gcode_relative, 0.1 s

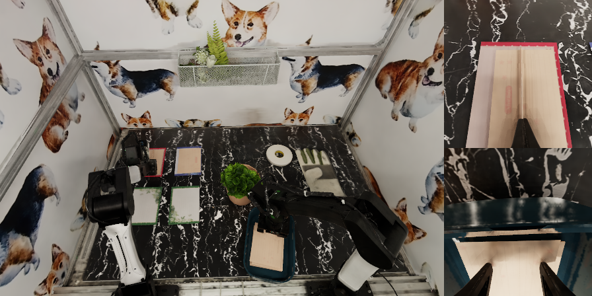R 195 -113 33, -2 -2 -100, -25 -97 2, 54. L 511 381 25, 68 1 -74, 2 -100 0, 1. Camera -121 66 894, 64 -1 -77, -2 -100 -1

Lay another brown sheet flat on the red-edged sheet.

T1 G91 G1 X-0.4 Y-0.2 Z-1.2 A0.0 B0.0 C0.0 S53.5
T2 G91 G1 X0.0 Y0.0 Z0.0 A-0.1 B-0.1 C0.1 S32.8
